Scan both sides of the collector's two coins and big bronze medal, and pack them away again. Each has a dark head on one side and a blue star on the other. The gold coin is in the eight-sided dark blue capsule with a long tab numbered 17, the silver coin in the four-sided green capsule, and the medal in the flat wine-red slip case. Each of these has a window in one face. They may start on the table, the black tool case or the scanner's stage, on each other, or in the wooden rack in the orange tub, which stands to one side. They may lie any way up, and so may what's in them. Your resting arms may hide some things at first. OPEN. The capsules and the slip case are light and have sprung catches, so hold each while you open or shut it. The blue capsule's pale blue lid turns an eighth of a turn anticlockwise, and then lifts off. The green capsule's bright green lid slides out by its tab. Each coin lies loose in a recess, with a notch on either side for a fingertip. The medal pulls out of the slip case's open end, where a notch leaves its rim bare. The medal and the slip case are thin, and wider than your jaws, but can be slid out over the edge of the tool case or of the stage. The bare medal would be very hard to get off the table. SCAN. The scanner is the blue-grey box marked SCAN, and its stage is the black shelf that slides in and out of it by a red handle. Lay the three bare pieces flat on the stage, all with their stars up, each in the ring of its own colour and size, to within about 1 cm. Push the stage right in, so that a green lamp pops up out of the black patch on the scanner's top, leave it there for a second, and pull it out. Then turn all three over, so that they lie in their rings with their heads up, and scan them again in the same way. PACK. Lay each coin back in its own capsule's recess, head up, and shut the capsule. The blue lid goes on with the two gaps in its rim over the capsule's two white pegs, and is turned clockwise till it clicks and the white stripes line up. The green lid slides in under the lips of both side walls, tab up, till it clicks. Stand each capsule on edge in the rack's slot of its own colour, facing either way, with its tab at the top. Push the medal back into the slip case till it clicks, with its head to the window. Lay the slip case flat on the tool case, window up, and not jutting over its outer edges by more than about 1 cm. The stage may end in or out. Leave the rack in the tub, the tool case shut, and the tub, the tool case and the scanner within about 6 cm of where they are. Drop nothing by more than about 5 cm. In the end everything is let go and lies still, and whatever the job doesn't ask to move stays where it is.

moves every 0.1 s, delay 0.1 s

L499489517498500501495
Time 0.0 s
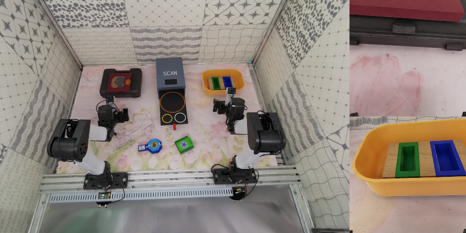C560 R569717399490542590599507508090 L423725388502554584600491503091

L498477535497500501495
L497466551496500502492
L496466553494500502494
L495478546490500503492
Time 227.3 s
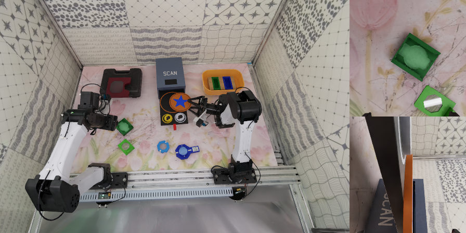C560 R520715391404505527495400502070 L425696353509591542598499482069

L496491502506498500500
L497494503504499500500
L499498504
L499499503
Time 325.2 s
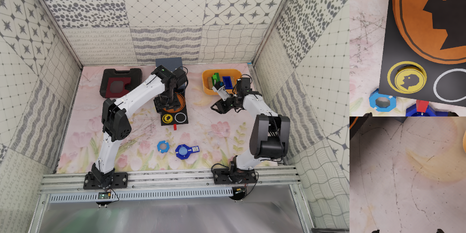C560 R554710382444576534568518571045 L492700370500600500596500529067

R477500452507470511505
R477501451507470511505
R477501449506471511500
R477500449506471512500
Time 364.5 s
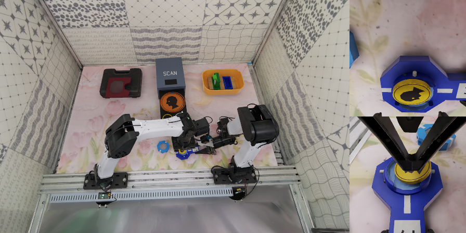C560 R528734333411543482480499598030 L511722330498600499598502519051

L505487501
L503488501
L500491500
L498494499
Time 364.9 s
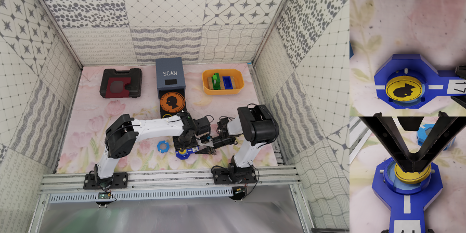C560 R528734333411543482480499598030 L512720331500600500598500519051

L497495499
L499495500
L500495500
L500495500
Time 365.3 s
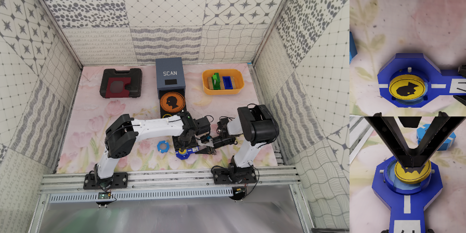C560 R528734333411543482480499598030 L512720331499600500598501519051

L501495501
L501496501
L501497501
hold
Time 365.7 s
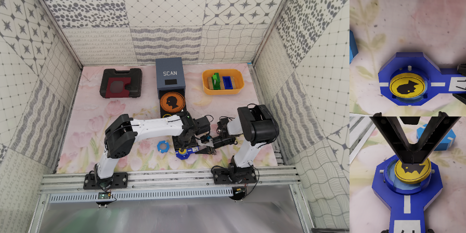C560 R528734333411543482480499598030 L512719331500600500598500519051

hold
hold
L501492498
L501485496
L500485496
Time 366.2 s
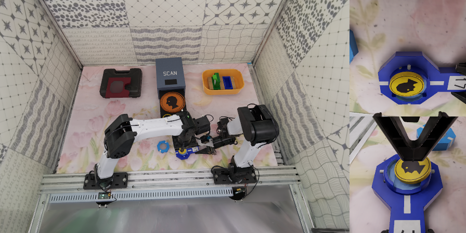C560 R528734333411543482480499598030 L512717331501600500598499519051

L498491496
L496498497
L497501498
L498502499
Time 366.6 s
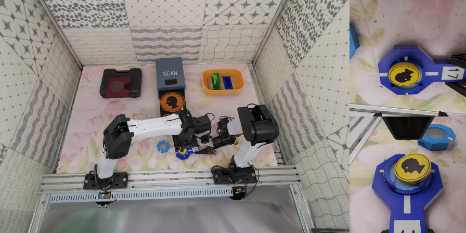C560 R528734333411543482480499598030 L512715330501600501598499518051

L498502499
L499502499
hold
hold
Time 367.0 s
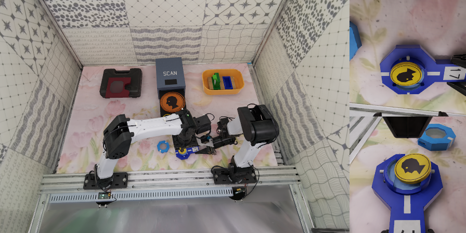C560 R528734333411543482480499598030 L512715330501600500598499519051

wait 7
L497516503499500502500
L494529507499499503500
L492538508498499503500
L494541507499499503495
L498537508499499501495
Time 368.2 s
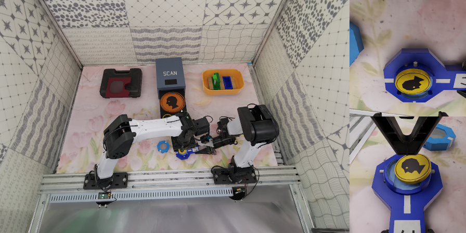C560 R528734333411543482480499598030 L509723330497600499598503520048

L502529506
L503525505
L502523504
L500521504
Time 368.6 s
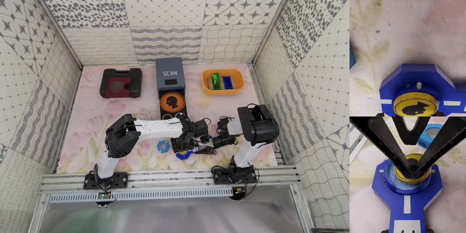C560 R528734333411543482480499598030 L510727331499600499598501521047

L499518503
L499514503
L502505501500501499500
L504498499500501498500
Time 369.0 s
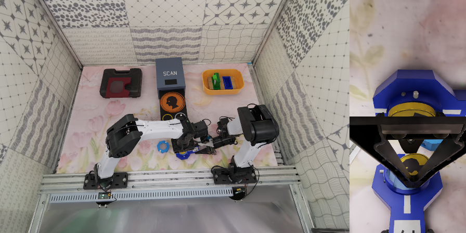C560 R528734333411543482480499598030 L511729331500600500598501521047

L503498499
L503499500
L502499501
L502499501
L502499501
L502499501
L502499501
L502499501
L502499501
hold
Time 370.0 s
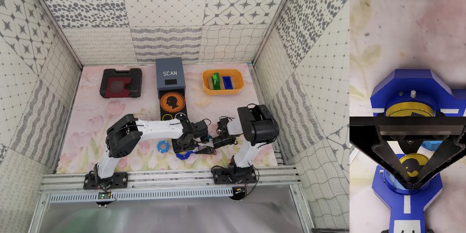C560 R528734333411543482480499598030 L511729331500600499598500520047

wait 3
L499504500500500501500
L498508499
L497511499500500502500
L496511499
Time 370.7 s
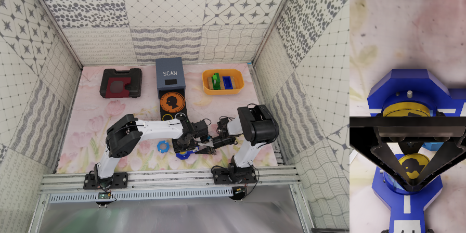C560 R528734333411543482480499598030 L512729331501600500598499520047

L495512499
L495514499
L495513499499500503500
L495512499499500503500
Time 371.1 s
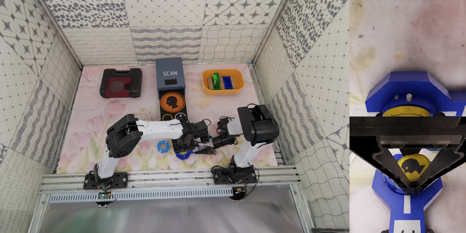C560 R528734333411543482480499598030 L512730331502600500598498520047

L497507500500500502500
L498503500
L498503500500500501487
L498503500500500501487
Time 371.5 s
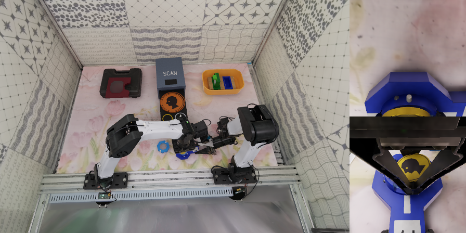C560 R528734333411543482480499598030 L512730331502600500598498520041

L498503500500500501493
L498503500500500501495
L498503500500500501495
L498503500500500501495
L498503500500500501505
L498503500
L499503500
L499503500
L499503500
L499503500
L499503500
L499503500
L499503500
L499502500
L499502500
L499502500
L499502500
L499502500
L499502500
L499502500
L499502500
L499502500
L499502500
L499502500
L499502500
L499502500
L499502500
L499502500
L500502497
L500502494
L500502494
L501502492
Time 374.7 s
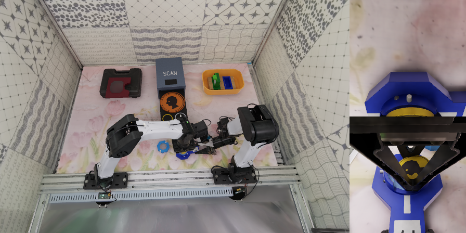C560 R528734333411543482480499598030 L512730331502600501598498520040

L501502492
L501502492
L501502492
L501502492
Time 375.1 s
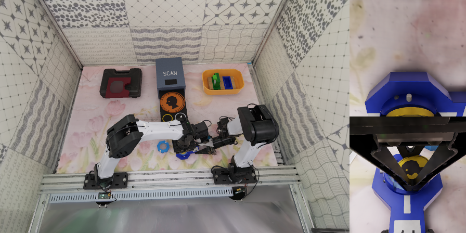C560 R528734333411543482480499598030 L512730331501600502598499520040

L501502492
L501502492
L501502492
L501502492
L501502492497501500514
L501502492498501500511
L501500493498500500507
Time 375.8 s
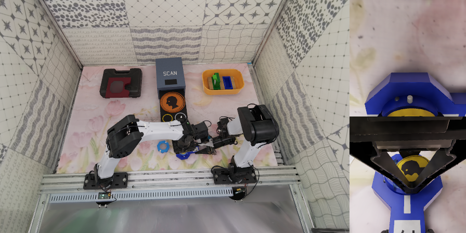C560 R528734333411543482480499598030 L511731331499600502598500519051

L503498494
L503498494
L503498494
L503498494
L503498494
L503498494
L503498494
L503498494
L503498494
L503498494
L503498494
L500482495
L498466496
L482452497
L468439499498500498500
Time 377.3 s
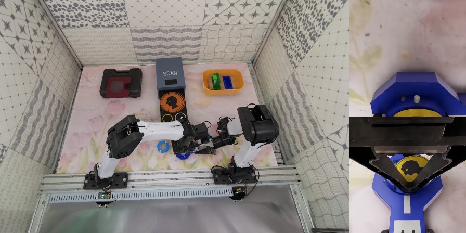C560 R528734333411543482479498598030 L509730330497600501598503520051

L481438501499500495500
L498446502499500495500
L512469502499501496500
L515486500499501497500
